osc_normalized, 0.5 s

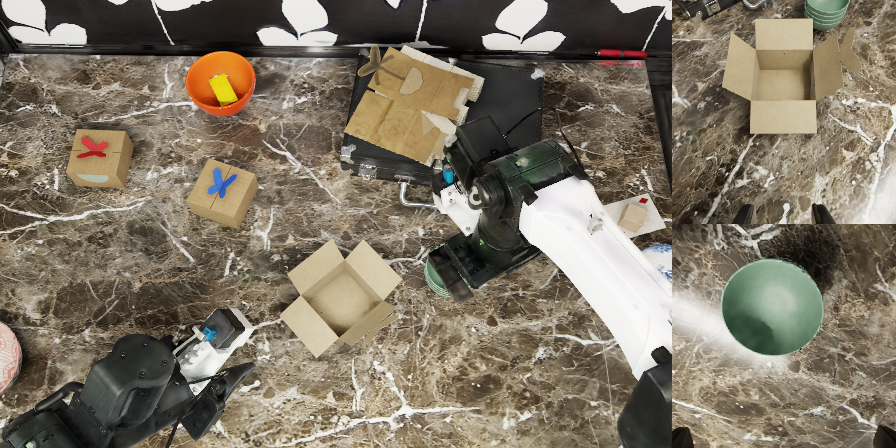R 289 -174 131, -2 -1 -100, 50 -86 -1, 93. L 168 131 156, 50 -57 -65, -75 -66 0, 29. Camera -1 -3 939, 40 2 -92, 1 -100 -2

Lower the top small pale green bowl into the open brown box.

[0.031, 0.041, -0.093, 0.000, 0.000, 0.000, -1.00, 0.000, 0.000, 0.000, 0.000, 0.000, 0.000, 0.35]
